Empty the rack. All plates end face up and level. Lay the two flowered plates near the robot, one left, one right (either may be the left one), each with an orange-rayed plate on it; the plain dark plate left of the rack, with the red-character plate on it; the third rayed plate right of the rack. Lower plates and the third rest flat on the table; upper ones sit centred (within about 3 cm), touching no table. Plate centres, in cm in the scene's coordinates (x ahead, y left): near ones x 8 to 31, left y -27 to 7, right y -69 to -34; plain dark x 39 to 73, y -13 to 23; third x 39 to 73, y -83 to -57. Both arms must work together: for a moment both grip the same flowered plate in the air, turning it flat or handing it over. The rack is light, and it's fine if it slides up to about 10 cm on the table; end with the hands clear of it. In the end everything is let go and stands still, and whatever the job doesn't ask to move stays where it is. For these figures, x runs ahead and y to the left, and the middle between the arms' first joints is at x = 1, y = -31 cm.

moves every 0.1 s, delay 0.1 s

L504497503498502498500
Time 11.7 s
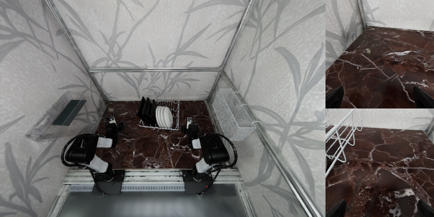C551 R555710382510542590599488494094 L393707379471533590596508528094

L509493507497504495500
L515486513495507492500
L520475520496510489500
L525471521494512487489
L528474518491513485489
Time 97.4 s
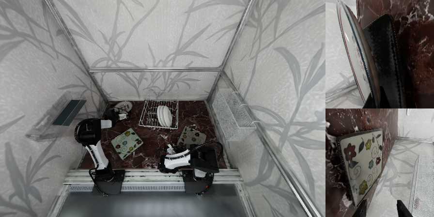C551 R538702325550536579512407535039 L393716412502561579503579439005

L481512503505490505497
L481509504506490505497
L481509504506490504497
L481510504506490504497
L481511503505490504497
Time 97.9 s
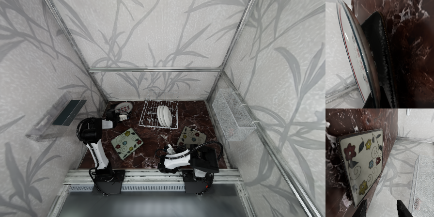C551 R538702325550536579512407535039 L393720412502561579502579439005

L481511503505490504497
L481508503505490504497
L481505503505490504497
L482503502505490504497
L482503502505490504497
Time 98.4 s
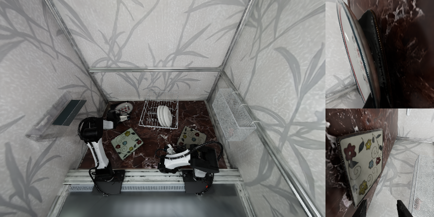C551 R538702325550536579512407535039 L393722413502561579502579439005

L481503502505490504497
L482503502505490504497
L483502502504490504497
L485500501503492503497
L489499500502493502497
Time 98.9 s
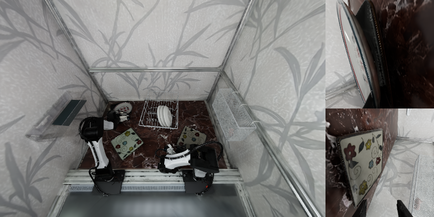C551 R538702325550536579512407535039 L391723413497558581503581442005

L493498500502495501497
L497498501
L500497502
L501497502
L502497502
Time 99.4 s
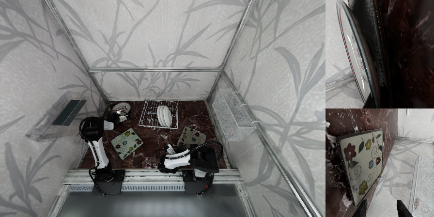C551 R538702325550536579512407535039 L388723412492558581505582443005

L502497502
L502497502
L502497502
L502497502
L502498501
L502498502
L502498502500501500514
L502497502500501500507
L502498501499501500510
L501502499497501499500
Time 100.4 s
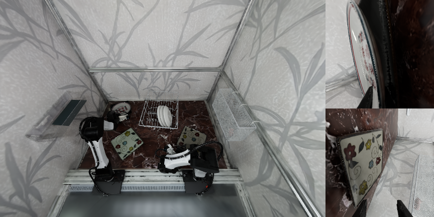C551 R538702325550536579512407535039 L388722414491555583505584445014

L501502499496501499511
L502503499496501499509
L503499491495501499505
L504496482495501499500
L505491475495501499500
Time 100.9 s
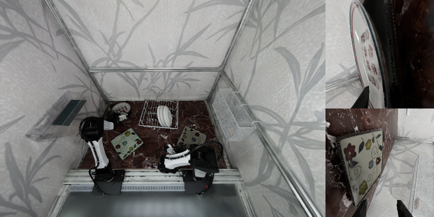C551 R538702325550536579512407535039 L388720414491554584504584447024

L506490469494501499500
L506485468493501499500
L506483467492501498500
L513483467488500493500
L521489466483499487500
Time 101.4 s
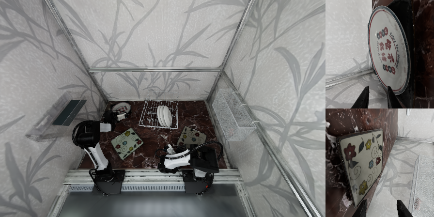C551 R538702325550536579512407535039 L389706408491548588504588453024

L528507465476497480500
L535519467471497476500
L537524470469496474500
L536525469469495473500
L535525468468494473500
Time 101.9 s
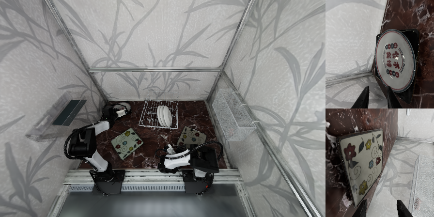C551 R538702325550536579512407535039 L399695405500555584524581447024

L536524467468494473500
L537521467468494473505
L537520465468494474505
L538521464467494474500
L538522464467495475500
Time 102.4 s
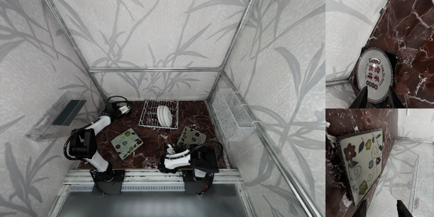C551 R538702325550536579512407535039 L412692403516566574549559436029

L538523464466495475500
L538526464465495475500
L538527464463495476500
L539526463463495476500
L539523463463495477505
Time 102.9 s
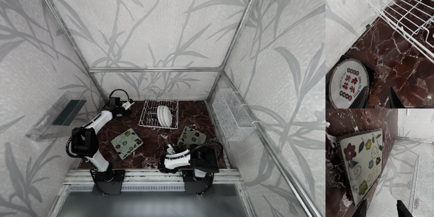C551 R538702325550536579512407535039 L427687402534570563567529431029

L539521462463495477505
L539520463463495477500
L539519463463496478500
L539517464463496478500
L539515464463496478500
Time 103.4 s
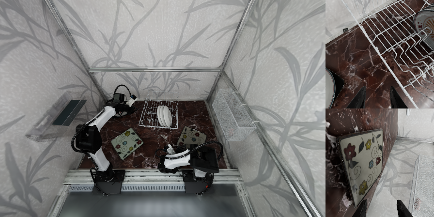C551 R538702325550536579512407535039 L442684399552569550574493433033

L538513465463496479500
L538512466462497479500
L539511467462497480500
L539511468462497480500
L540511468462498480500
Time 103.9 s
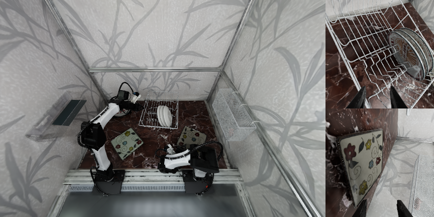C551 R538702325550536579512407535039 L458679398569561538569458441033

L540510470462498481500
L528513473467499487500
L525515476470500489500
L523516478472500491500
L523516479474501492500
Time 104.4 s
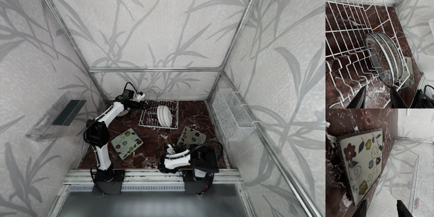C551 R538702325550536579512407535039 L471676395581552528559432456033

L521516480477502494500
L517517481479502496500
L513518483481502498500
L511520484483502499500
L511521483483502500500
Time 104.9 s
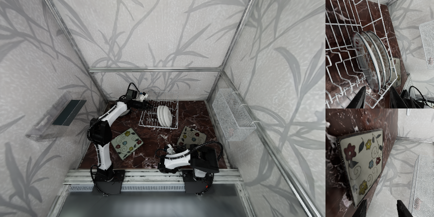C551 R538702325550536579512407535039 L479675394585547523552422464033

L510521483484503500500
L510522483484503500500
L508522484485503501500
L505522484485503502500
L503521483486503502500
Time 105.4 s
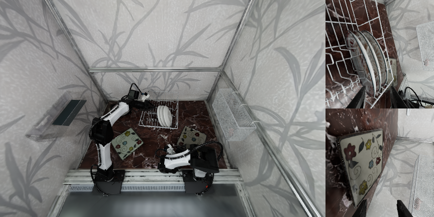C551 R538702325550536579512407535039 L483675395587545521549419467033

L501520483487503503500
L500520482487503503500
L500521482486503503500
L500521482486503503500
L499521482487503503500
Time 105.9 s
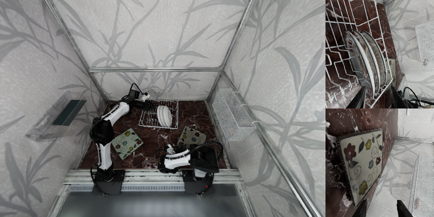C551 R538702325550536579512407535039 L484676395587544520548419468033

L498518484488502504500
L496514486490501504500
L496511488492501503500
L497507491494501502500
L497505493496500502500
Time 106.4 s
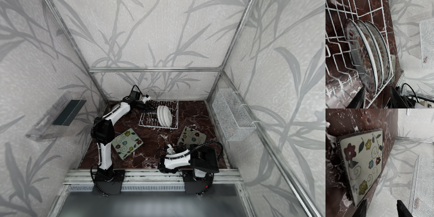C551 R538702325550536579512407535039 L484679391587547515549417474033

L498504496
L499502498
hold
hold
hold
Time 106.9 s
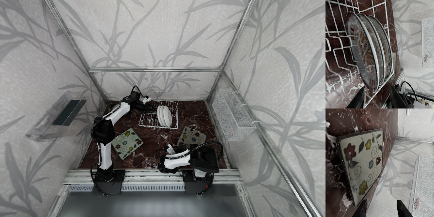C551 R538702325550536579512407535039 L483680390587548513550417476033

L507504503498498501500
L515507505495496503500
L522512506495495503500
L524516508496495502500
L515514509498495502500
L506509512500495501500
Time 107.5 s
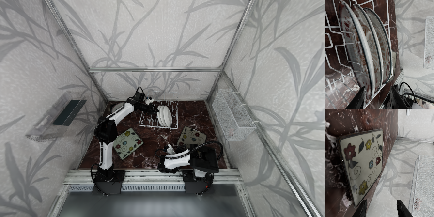C551 R538702325550536579512407535039 L490684388586551510552417480033

L501505513501495500491
L500504513502496500491
L499506513502496500483
L498509512502497500488
L502511511501497500493
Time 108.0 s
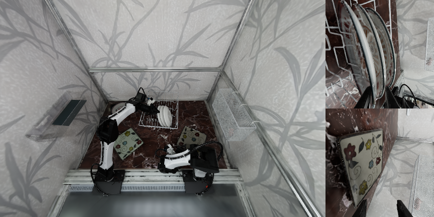C551 R538702325550536579512407535039 L492685389585551511552417481017

L508513511501497500500
L507511509501497500500
L507508508501497501500
L505504506
L503502507501497500500
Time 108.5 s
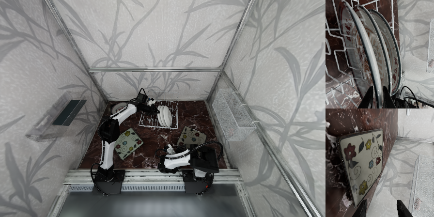C551 R538702325550536579512407535039 L494688391585551512552417481013

L501499507501497500488
L501497507501497500488
L500488506501498497500
L498480506500497494500
L494468506500497491500
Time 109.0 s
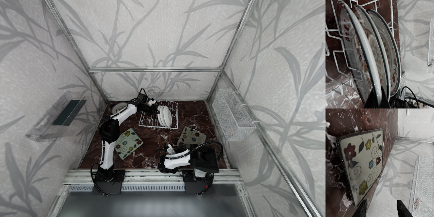C551 R538702325550536579512407535039 L494688391585551512552417481004

L492457505500498488498
L489444504500498485498
L485431503501499482498
L483420502502499481498
L487424501505500483498
L487419501507500483498
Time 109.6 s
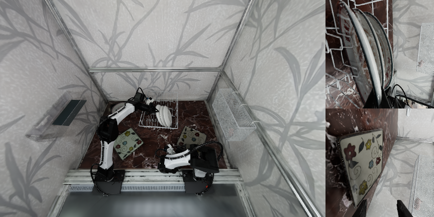C551 R538702325550536579512407535039 L491683392589545511546412489004

L492428500508501486498
L484426499509502487498
L476423498510502488498
L478428497510503488498
L475432496510502490498
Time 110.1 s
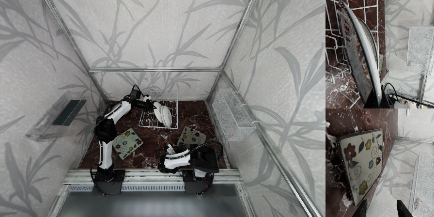C551 R538702325550536579512407535039 L486674393592538512540409491004

L474439496510502492498
L473443496509501493498
L476447496510502494498
L482448493510503493498
L489448491511504492498
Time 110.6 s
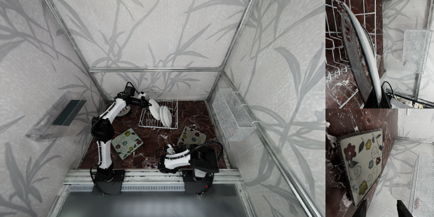C551 R538702325550536579512407535040 L477667395591538514539408493004

L491451491510505492498
L491452491510504492498
L490450493511504492498
L489454494511504492498
L491455493510504492498
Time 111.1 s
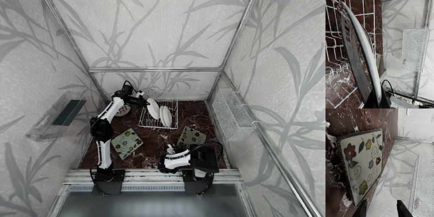C551 R538702325550536579512407535039 L474664394591538514540408492004

L495457494510504491498
L498461493509504492498
L499461493509504492498
L499461494509504492498
L499461495510504491498
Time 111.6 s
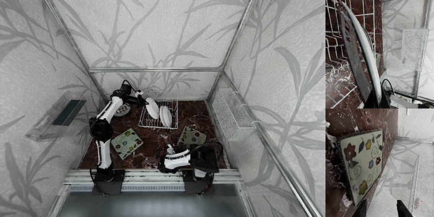C551 R538702325550536579512407535039 L473663394591538514539408492004

L499464495509504492498
L499472495508503494498
L500479497506502496498
L501487498504501497498
L501495500
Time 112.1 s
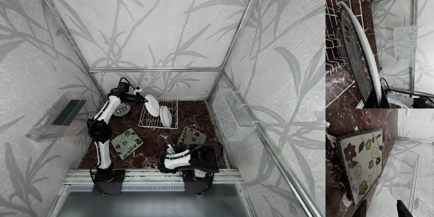C551 R538702325550536579512407535039 L472654393594531513533407484004

hold
L501503501
L501505501
L500505500
L500505500
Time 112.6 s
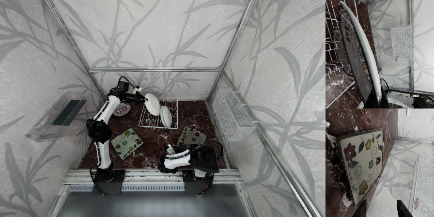C551 R538702325550536579512407535039 L472652393595529514531407481004

L500506500
L500505499
L500504499
L500502500
hold
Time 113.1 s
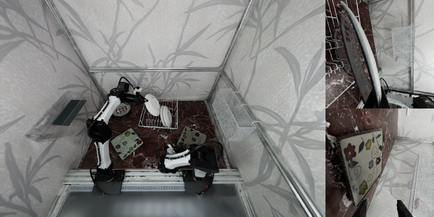C551 R538702325550536579512407535040 L472653393595529513532407483004

hold
L493494496502500502498
L487488491504499503498
L479482481507500505498
L473475472511501507498
L479481475510501507498
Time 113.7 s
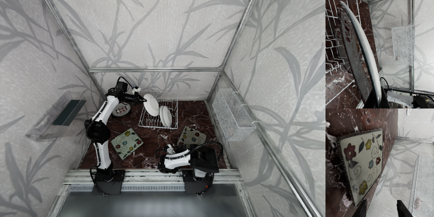C551 R538702325550536579512407535040 L469650391594530514533408480004

L483490470509504509498
L487501467509506511498
L487508466508507512498
L488510461510508513498
L490511457511510513498
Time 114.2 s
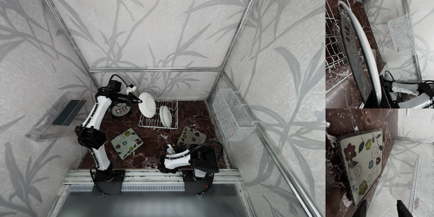C551 R538702325550536579512407535039 L464641378593533513535414463004

L492513461509509513498
R499499499497496501500 L494516460510511513498
R497498497495493501500 L496519459510513514498
R497498497494492502500 L498521464508512513498
R495497496491489503500 L499523462508514514498
